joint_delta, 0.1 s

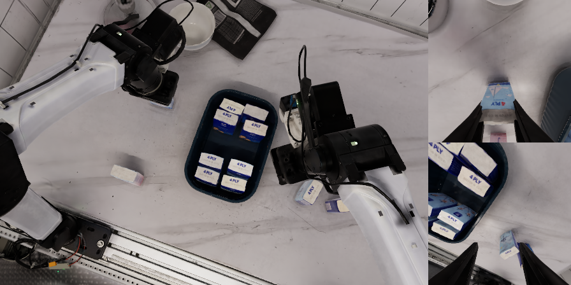R joints 31 101 84 -66 -1 -5, 297 -116 129, 10 8 -99, 60 -80 -1, 65. L joints -16 106 78 -54 -3 -18, 357 210 68, 14 1 -99, 3 -100 -1, 41. Camera 145 0 751, 20 7 -98, 34 -94 0

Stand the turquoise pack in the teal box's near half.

R475463457513480358501 L501480554438501501495
